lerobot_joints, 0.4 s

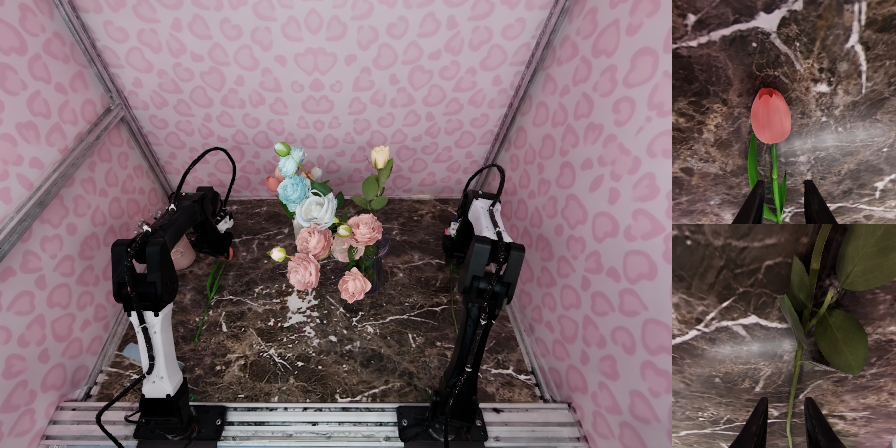R joints -16 133 117 -79 0 -9, 415 -415 55, -11 6 -99, -13 -99 -4, 27. L joints 1 126 106 -66 2 10, 439 298 66, 5 -4 -100, -16 -99 3, 27. Camera -125 -67 885, 65 1 -76, 0 -100 -1
{"right_j1.pos": -15.6, "right_j2.pos": 133.4, "right_j3.pos": 117.3, "right_j4.pos": -79.4, "right_j5.pos": -0.1, "right_j6.pos": -8.6, "right_grip.pos": 30, "left_j1.pos": 0.6, "left_j2.pos": 125.6, "left_j3.pos": 105.7, "left_j4.pos": -66.3, "left_j5.pos": 1.9, "left_j6.pos": 9.7, "left_grip.pos": 30}

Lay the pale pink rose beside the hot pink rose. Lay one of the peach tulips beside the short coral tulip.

{"right_j1.pos": -15.0, "right_j2.pos": 104.6, "right_j3.pos": 92.9, "right_j4.pos": -64.1, "right_j5.pos": -15.3, "right_j6.pos": -41.4, "right_grip.pos": 30, "left_j1.pos": -0.8, "left_j2.pos": 109.7, "left_j3.pos": 82.9, "left_j4.pos": -32.8, "left_j5.pos": 18.8, "left_j6.pos": 18.0, "left_grip.pos": 30}
